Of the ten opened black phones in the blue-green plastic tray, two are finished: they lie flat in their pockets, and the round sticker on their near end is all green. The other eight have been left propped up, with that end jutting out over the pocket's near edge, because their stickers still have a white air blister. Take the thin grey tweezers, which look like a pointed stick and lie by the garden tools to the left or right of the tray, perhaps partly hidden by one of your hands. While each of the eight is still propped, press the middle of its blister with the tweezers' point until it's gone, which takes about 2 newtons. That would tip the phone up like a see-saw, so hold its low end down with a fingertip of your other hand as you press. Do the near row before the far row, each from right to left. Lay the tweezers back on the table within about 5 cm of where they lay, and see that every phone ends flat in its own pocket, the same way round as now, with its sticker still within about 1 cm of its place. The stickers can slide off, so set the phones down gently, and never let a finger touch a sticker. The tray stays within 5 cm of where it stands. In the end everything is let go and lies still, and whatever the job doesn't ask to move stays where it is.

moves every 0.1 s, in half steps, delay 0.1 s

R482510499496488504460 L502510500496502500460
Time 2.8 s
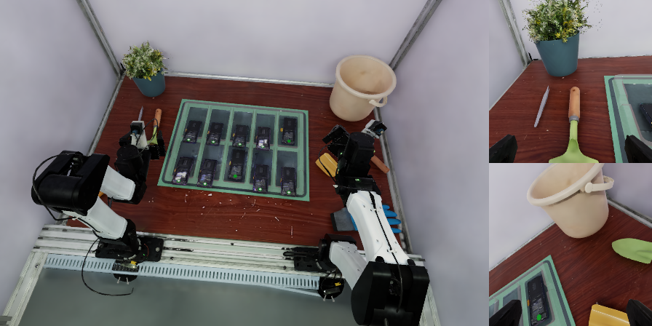C562 R580670369528542586577543454089 L414690389494517598599510504089

R466520499490476507460 L504518500490504501460
R450528496485462509460 L506522502486506499461
R441532491483454507460 L506520506484508499482
R443528486480448504460 L507508513486510497491
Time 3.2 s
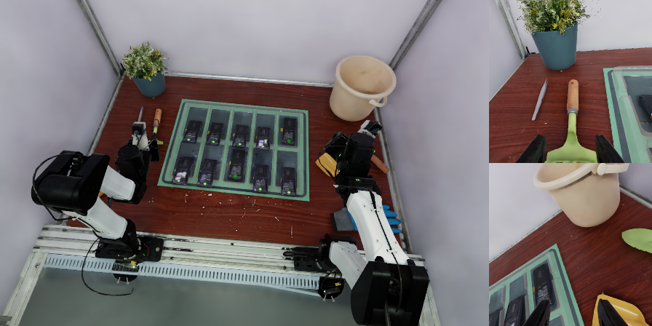C562 R576673369517547587580545460030 L415694388495523597599511502037

R443522484482446499480 L504496520488508497500
R453512486484446495500 L500494522488508495500
R459498489487448491500 L498498520486508495500
R467494491487450489500 L491500519483508493500
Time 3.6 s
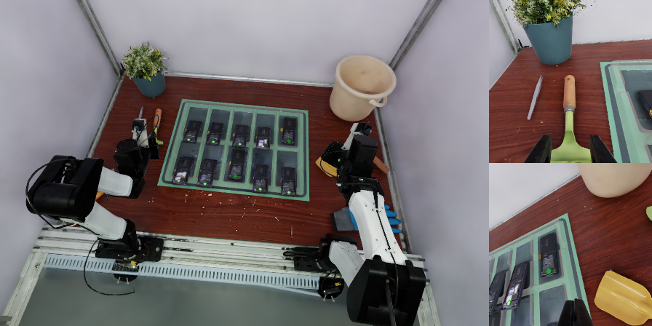C562 R570678366497556583587542474000 L414694390498529596599510499033

R469498490487452487500 L491502517483506493500
R471508486485454485500 L489502517483506493500
R473514484483454485500 L489502517483506493500
R475518482483454485500 L487506519481506493500
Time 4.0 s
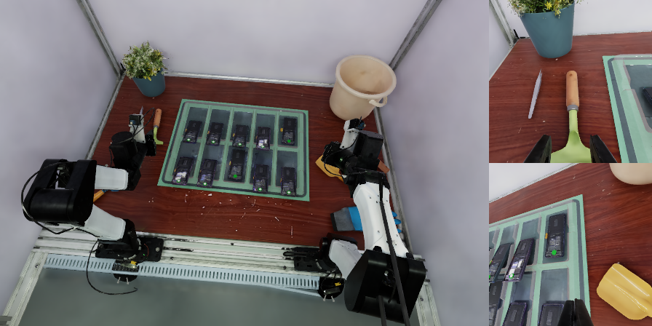C562 R566679365483563575593537490000 L412695393500538593600508497033

R478516482483454485500 L487504519481506493500
R478516482481454485500 L487508519479506494500
R478516482481454485500 L485516517477504494500
R478516482481454485500 L483522517475504494500
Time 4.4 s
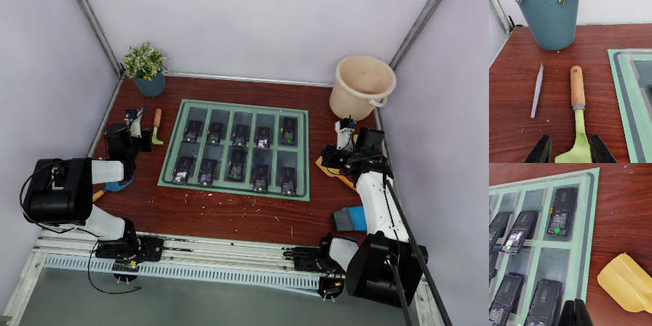C562 R564683363474572564595530505000 L409696396502546589600504495033

R478518480481454485500 L483528517473506494500
R476518480481452487500 L481524518476506496500
R476516480481452487500 L483518517476506496500
R474516480479450488500 L483514517478506496500
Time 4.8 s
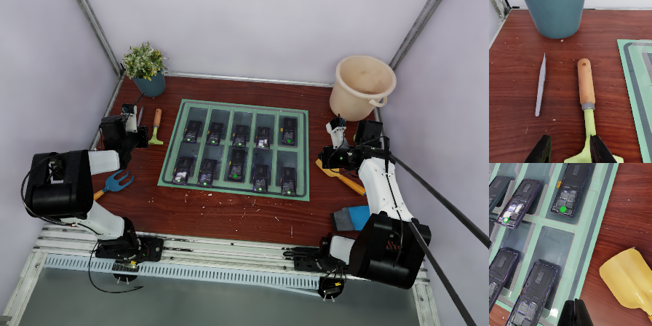C562 R562686361468581550595525521000 L405699399503555583600501495033

R472516480479448488500 L481512520478506496500
R472516480479448488500 L477512520478506496500
R474518478479448486500 L478512522478506496500
R476522474477448486500 L479514520480504498500
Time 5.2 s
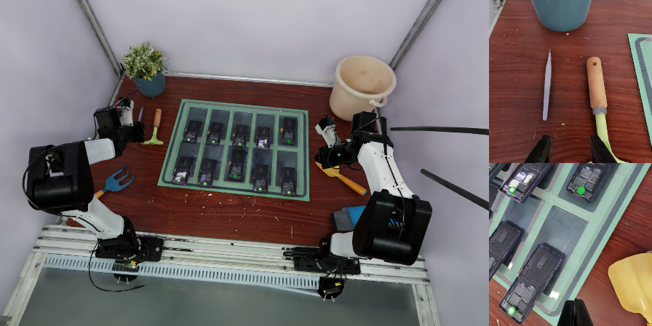C562 R559689361463587534589522540000 L401700403505563577600499495033

R478526472475448486500 L479516518482504497500
R478528474475450488500 L481514516486504499500
R478524480479450490500 L481510518490504501500
R477518490487456493500 L482500522
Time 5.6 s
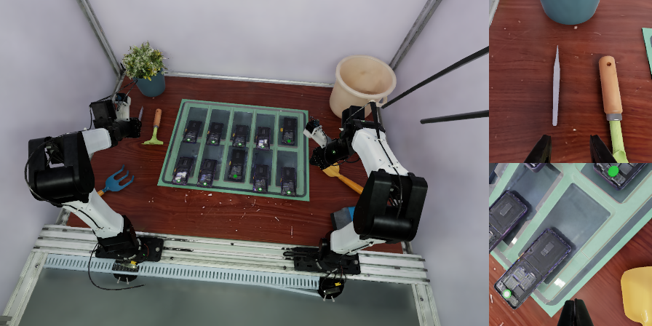C562 R556693360463592516579522558000 L397701406505569572600497495033

R480512500492462495500 L484494525500504502500
R483506507500470498500 L486488527504502502500
R483500513504478500500 L488484527508502503500
R489498507502484502500 L492486523506502504500
